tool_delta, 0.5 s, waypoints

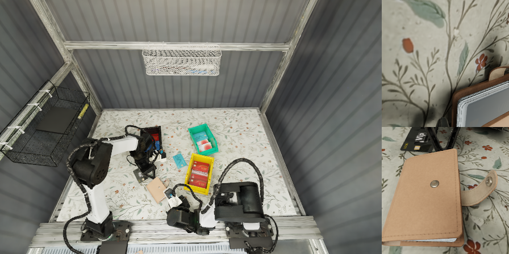R -97 845 256, -55 48 68, 77 -2 63, 0. L -195 851 368, 34 88 -33, 55 -48 -68, 0. Camera 871, 0 77 64, 100 0 0

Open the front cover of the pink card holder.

R500502500 L497503505496498498500
